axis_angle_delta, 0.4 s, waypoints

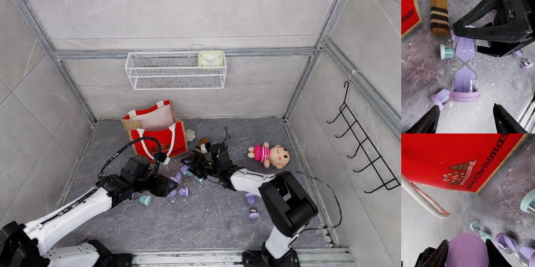R 341 7 147, 36 85 -38, -11 -37 -92, 43. L 257 72 157, 37 -61 -70, -57 -75 34, 64. Camera -110 -51 897, 64 -1 -77, -2 -100 -1

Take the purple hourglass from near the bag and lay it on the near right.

right position: -0.6 -9.2 -1.4; rotation: -0.94 0.26 0.21 16.8; gripper: 0.0
left position: 0.6 -1.7 -1.1; rotation: 0.70 0.09 -0.71 29.3; gripper: 6.4
